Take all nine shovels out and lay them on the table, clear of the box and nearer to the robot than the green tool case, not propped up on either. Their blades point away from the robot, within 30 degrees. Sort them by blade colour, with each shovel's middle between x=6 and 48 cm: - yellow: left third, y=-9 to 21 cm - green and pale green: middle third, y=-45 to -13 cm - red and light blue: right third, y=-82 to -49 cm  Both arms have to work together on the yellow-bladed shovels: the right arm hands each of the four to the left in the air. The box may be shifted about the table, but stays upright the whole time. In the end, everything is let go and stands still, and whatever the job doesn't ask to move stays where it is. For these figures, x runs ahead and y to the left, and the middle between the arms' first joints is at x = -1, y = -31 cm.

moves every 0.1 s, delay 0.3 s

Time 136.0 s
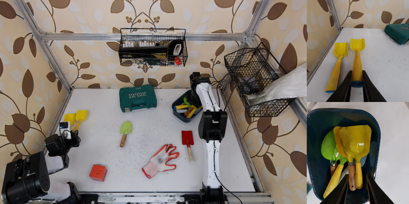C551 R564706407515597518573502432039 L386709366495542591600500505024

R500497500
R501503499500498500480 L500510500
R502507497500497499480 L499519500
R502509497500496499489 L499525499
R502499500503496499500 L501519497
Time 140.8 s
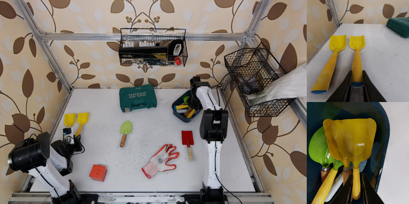C551 R565713407514597519576501435020 L386720365496540592600500505024

R501513503
R501512502
R501514502
R502515502
R502515502
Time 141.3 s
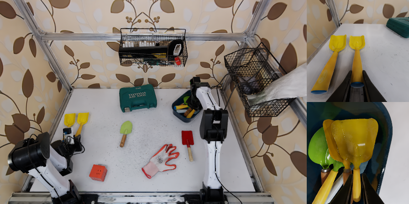C551 R565714407514597520576502435020 L386720365496540592600500505024

R502518502
R503520501
R502521500
R502520500
R502518500
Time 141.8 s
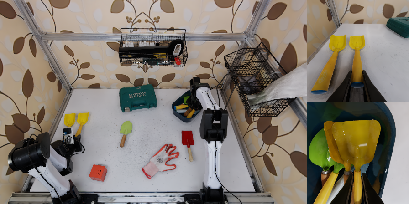C551 R565715408514597522576503435020 L386720365496540592600500505024

R501517500
R501517500497500500500
R501517499497500500500
R501515499
R500509499
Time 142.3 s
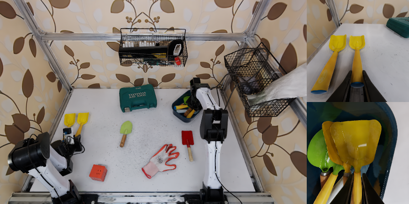C551 R565716408515597522576503435020 L386720365496540592600500505024

R501503499
hold
hold
hold
R501501499500500500480 L500500500500500500523
